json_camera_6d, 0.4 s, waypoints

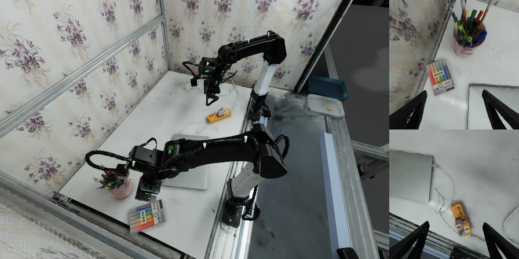R 67 -170 900, -30 62 72, -7 -77 64, 95. L -182 200 608, -52 53 67, 3 -77 64, 95. Camera 770, 0 -64 -77
{"right": {"position": [0.067, -0.170, 0.900], "rotation": [-0.952, -0.141, -0.270, -0.067, -0.768, 0.637], "gripper": 0.095}, "left": {"position": [-0.182, 0.200, 0.608], "rotation": [-0.854, -0.352, -0.383, 0.030, -0.768, 0.639], "gripper": 0.095}}

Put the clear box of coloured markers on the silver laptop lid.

{"right": {"position": [0.066, -0.163, 0.896], "rotation": [-0.951, -0.156, -0.265, -0.059, -0.753, 0.655], "gripper": 0.055}, "left": {"position": [-0.189, 0.204, 0.604], "rotation": [-0.863, -0.321, -0.390, -0.002, -0.770, 0.638], "gripper": 0.055}}
